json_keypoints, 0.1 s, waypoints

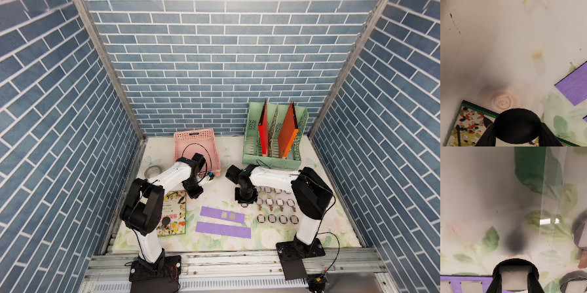R 224 -104 43, -4 -4 -100, -18 -98 5, 24. L 285 142 69, 1 -1 -100, -88 -48 0, 38. Camera -139 68 891, 66 -8 -75, -11 -99 1
{"right": {"points": [228.6, -99.2, 162.5, 228.0, -82.7, 41.7, 220.0, -125.4, 43.7]}, "left": {"points": [284.2, 143.1, 188.9, 259.6, 128.2, 68.8, 311.0, 156.1, 69.0]}}

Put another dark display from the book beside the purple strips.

{"right": {"points": [209.4, -151.1, 172.7, 211.7, -133.5, 52.4, 205.1, -171.6, 52.9]}, "left": {"points": [279.8, 81.5, 178.9, 256.6, 66.5, 59.0, 300.5, 98.6, 58.8]}}
